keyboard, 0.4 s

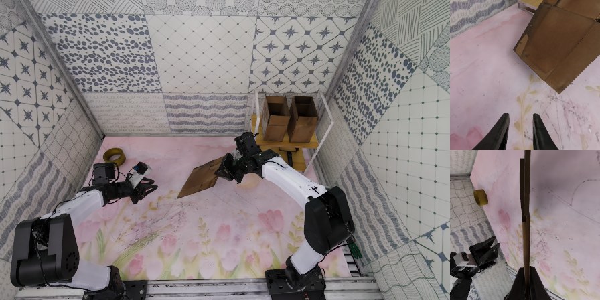R -9 700 478, -69 69 22, 63 72 -30, 3. L -268 761 459, 69 53 50, 59 -2 -81, 28. Camera 888, 2 76 65, 100 -2 0

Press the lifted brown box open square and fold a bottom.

R> d50 r37 s26 k5 e8 l18 x3 L> d59 r16 s15 i6 e3 l8 x1
